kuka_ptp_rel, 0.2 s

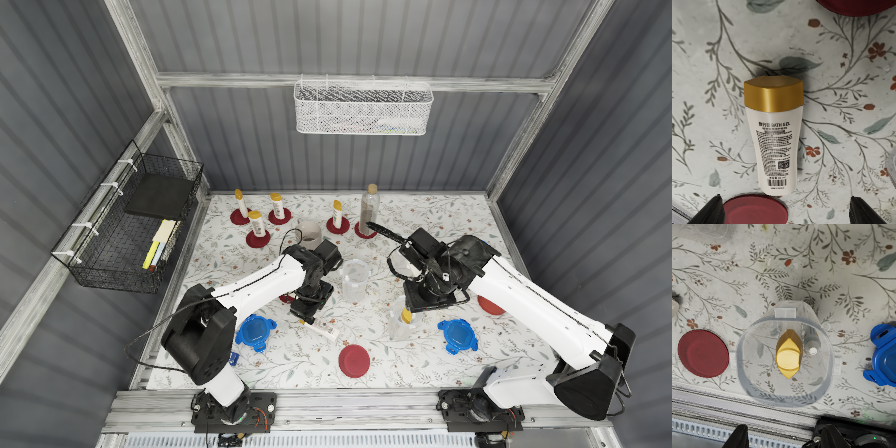R joints 42 79 79 -82 0 33, 184 -139 203, 10 10 -99, 17 -98 -8, 37. L joints -39 94 68 -62 5 -99, 219 110 91, -3 -9 -100, 86 -50 2, 68. Camera -125 66 893, 63 -2 -78, -1 -100 1

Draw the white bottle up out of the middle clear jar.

R: GRIP(36.9)
L: PTP_REL {A1 -0.19, A2 -0.10, A3 -0.05, A4 0.04, A5 -0.39, A6 -0.16}
L: GRIP(68.3)
